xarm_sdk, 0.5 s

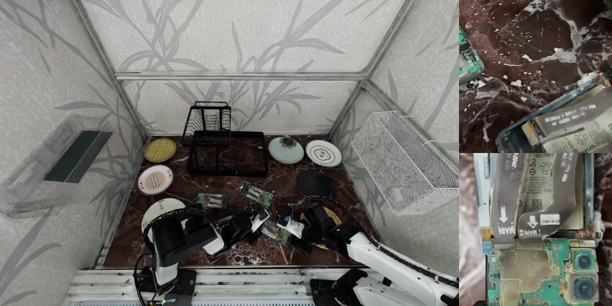R 168 -154 31, 17 39 -90, 90 -43 -2, 59. L 220 -39 19, 49 -72 -50, -83 -56 0, 0. Camera -42 80 795, 64 4 -77, 6 -100 0
right.set_servo_cartesian([168.2, -154.3, 30.9, -178.9, -25.2, 63.9])
right.set_gripper_position(532)
left.set_servo_cartesian([220.0, -38.9, 18.5, -179.8, -60.2, -56.2])
left.set_gripper_position(0)

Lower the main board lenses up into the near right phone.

right.set_servo_cartesian([168.3, -153.7, 22.0, -179.5, -25.8, 63.6])
right.set_gripper_position(479)
left.set_servo_cartesian([217.8, -35.0, 9.9, -180.1, -58.3, -55.9])
